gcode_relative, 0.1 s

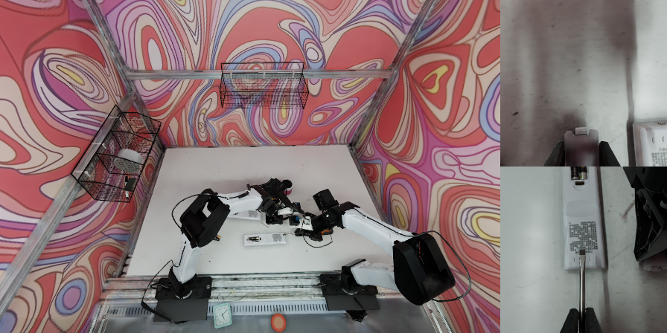R 179 -138 69, 0 60 -80, 100 -2 -2, 4. L 255 -77 38, -2 -46 -89, -100 3 1, 25. Camera -141 57 891, 64 -1 -77, -2 -100 -1

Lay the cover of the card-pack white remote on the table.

T1 G91 G1 X0.0 Y0.0 Z0.0 A0.0 B0.0 C0.0 S0.0
T2 G91 G1 X-0.2 Y0.0 Z0.7 A0.0 B0.0 C0.0 S22.8
